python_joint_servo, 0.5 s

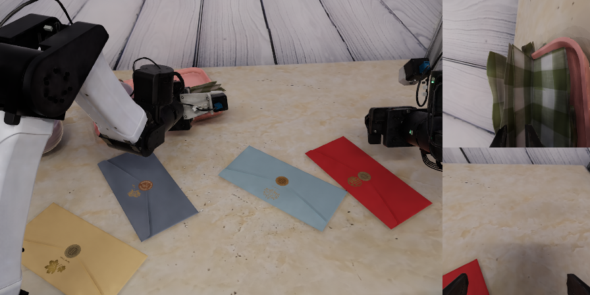R joints 0 89 26 34 0 -1, 395 -313 85, 88 -3 -48, -2 -100 3, 88. L joints -23 131 65 50 -6 75, 538 95 60, 91 -29 -29, -33 -12 -94, 15. Camera -149 40 516, 74 -3 -67, -4 -100 -1
right.servo_j([-0.006, 1.561, 0.456, 0.601, 0.006, -0.023])
right.gripper.move(0.088)
left.servo_j([-0.406, 2.279, 1.128, 0.864, -0.101, 1.314])
left.gripper.move(0.015)

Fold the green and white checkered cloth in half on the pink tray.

left.servo_j([-0.481, 2.122, 0.948, 0.849, -0.159, 1.268])
left.gripper.move(0.035)
